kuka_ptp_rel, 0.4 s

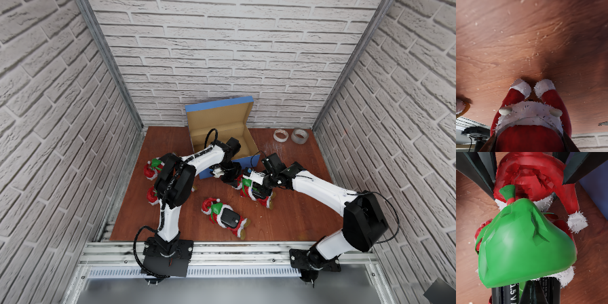R joints 37 91 61 -35 -11 -34, 276 -57 103, 22 39 -89, 95 -30 10, 3. L joints -31 112 85 -55 25 -107, 299 35 91, -12 -44 -89, 96 -28 1, 48. Camera -135 83 886, 61 1 -79, 7 -100 4

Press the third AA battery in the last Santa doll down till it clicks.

R: PTP_REL {A1 -1.63, A2 -0.11, A3 2.44, A4 -2.64, A5 -0.21, A6 -1.32}
R: GRIP(4.0)
L: PTP_REL {A1 0.00, A2 0.02, A3 -0.05, A4 0.07, A5 0.00, A6 -0.11}
L: GRIP(43.5)
